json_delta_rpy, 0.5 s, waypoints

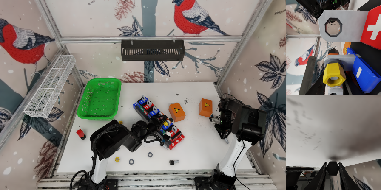R 259 -447 21, -43 -15 -89, 35 -94 -1, 26. L 325 -62 137, 59 -81 -1, -1 1 -100, 31. Camera -111 72 887, 64 -1 -77, -2 -100 0

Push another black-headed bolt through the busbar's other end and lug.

{"right": {"position": {"x": 24.9, "y": 57.2, "z": 42.7}, "rotation": {"roll": 2.5, "pitch": -8.0, "yaw": -12.1}, "grip": 0.00}, "left": {"position": {"x": 0.0, "y": 0.0, "z": -0.1}, "rotation": {"roll": -0.1, "pitch": 0.1, "yaw": 0.0}, "grip": 0.00}}
